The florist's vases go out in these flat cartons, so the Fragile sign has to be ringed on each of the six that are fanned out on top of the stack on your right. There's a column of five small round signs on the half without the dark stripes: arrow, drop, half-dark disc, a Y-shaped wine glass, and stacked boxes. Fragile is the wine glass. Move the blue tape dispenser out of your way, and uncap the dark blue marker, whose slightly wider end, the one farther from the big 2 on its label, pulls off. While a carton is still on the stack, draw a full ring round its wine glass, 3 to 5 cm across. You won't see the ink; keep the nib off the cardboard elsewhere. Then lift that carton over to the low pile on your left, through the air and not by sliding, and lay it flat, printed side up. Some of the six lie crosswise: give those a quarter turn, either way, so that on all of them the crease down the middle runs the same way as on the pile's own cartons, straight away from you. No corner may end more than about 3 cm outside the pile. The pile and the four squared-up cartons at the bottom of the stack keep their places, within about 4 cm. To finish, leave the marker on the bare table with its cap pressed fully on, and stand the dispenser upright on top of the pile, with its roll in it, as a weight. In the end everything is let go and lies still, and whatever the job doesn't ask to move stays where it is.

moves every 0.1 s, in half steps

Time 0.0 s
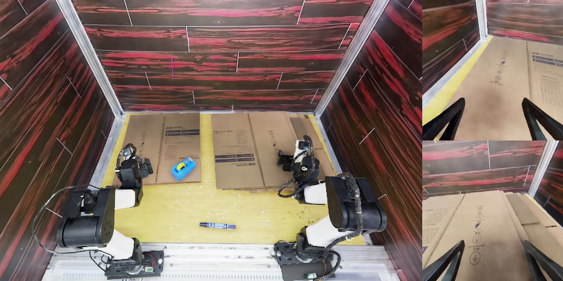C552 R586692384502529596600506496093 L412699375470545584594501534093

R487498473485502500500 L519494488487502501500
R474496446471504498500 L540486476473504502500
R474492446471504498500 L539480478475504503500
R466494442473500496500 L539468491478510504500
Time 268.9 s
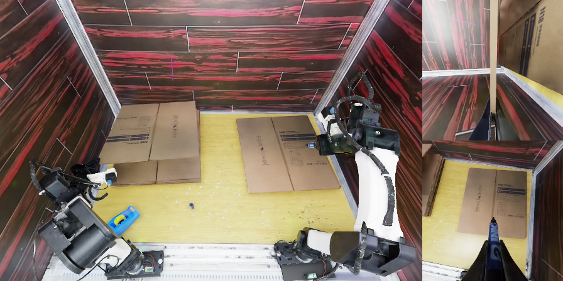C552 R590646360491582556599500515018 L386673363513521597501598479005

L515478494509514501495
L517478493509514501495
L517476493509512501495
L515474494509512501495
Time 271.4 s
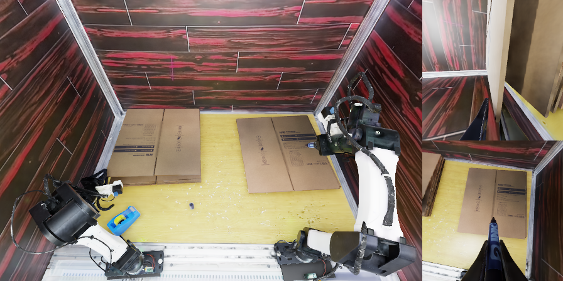C552 R590646360491582556599500515018 L386693361515523596502597477017

L501550480455484496500
L501556480455484494511
L501564480452484493507
L504566479453484491515
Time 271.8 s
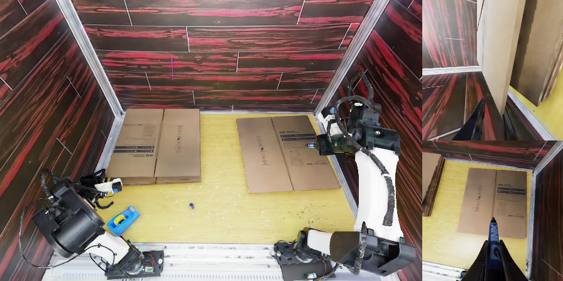C552 R590646360491582556599500515018 L385695360509537593505593462030

L507566480455486490512
L512554465466488485506
L514542449477490481500
L517534435481490475500
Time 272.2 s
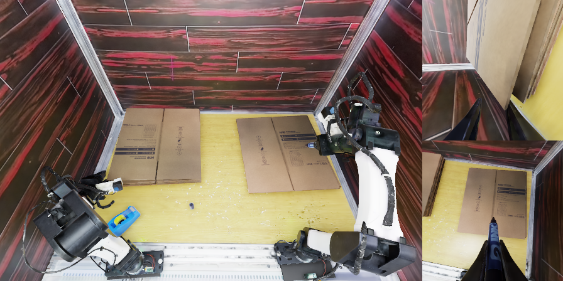C552 R590646360491582556599500515018 L385697357506546589512588454039

L523538422481490469500
L521500440484492476513
L519462462490496487513
L541450473486496491513
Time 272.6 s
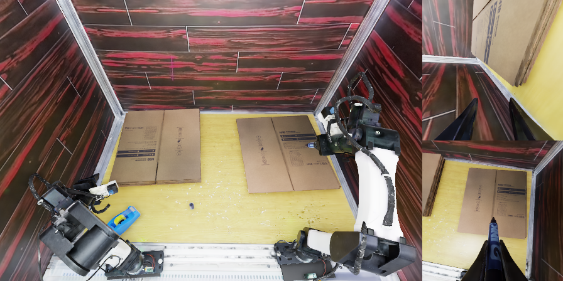C552 R590646360491582556599500515018 L384690351502546589518587454053

L553454477480494488507
L581502470466486479500
L596544466457480472500
L587568463453476474500
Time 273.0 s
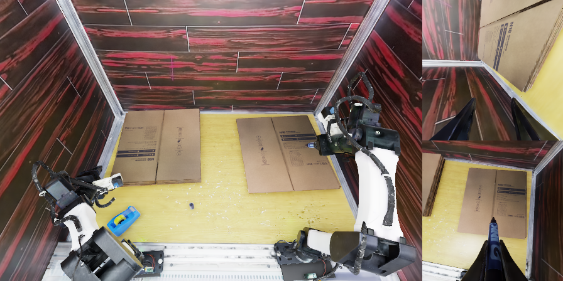C552 R590646360491582556599500515018 L395679351501549587520585452058

L579584455448472473500
L577588450447468474500
L569584451448468478500
L569582447448466482500
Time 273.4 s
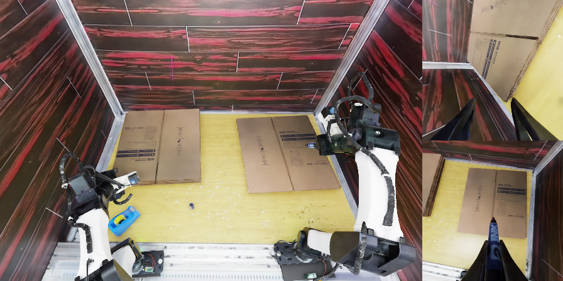C552 R590646360491582556599500515018 L409682349501560580531576442058

L565582446446464483500
L558578445447464487500
L553574444446462489495
L551564445448460493495
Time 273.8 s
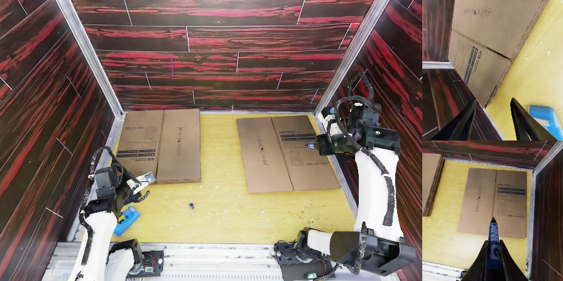C552 R590646360491582556599500515018 L424688345502574567542560432055

L545550452454464497500
L544544454457462500500
L542544453456460503500
L541540456458464504500
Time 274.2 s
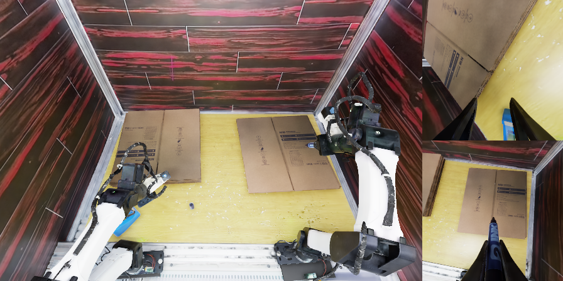C552 R590646360491582556599500515018 L438691341501585553552544427054

L541538456458464504500
L541536456459464506500
L541534458462470507500
L543534457462470509494
